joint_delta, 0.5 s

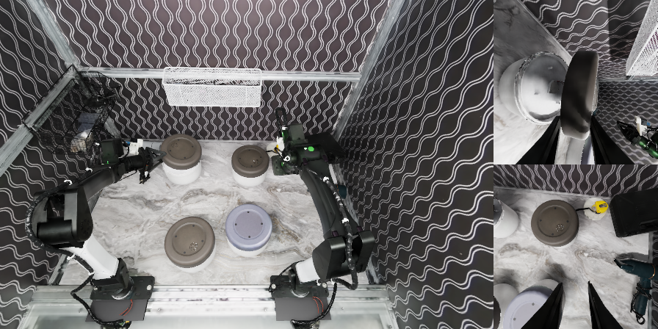R joints 10 82 86 -63 1 2, 344 -244 250, 51 9 -85, 15 -99 -1, 34. L joints 7 98 63 -2 49 -46, 450 231 176, 61 -68 -41, 9 -45 89, 39. Camera -153 -94 885, 62 -3 -78, -1 -100 3

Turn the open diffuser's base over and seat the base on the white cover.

R499500498500501499499 L513536492516506372488
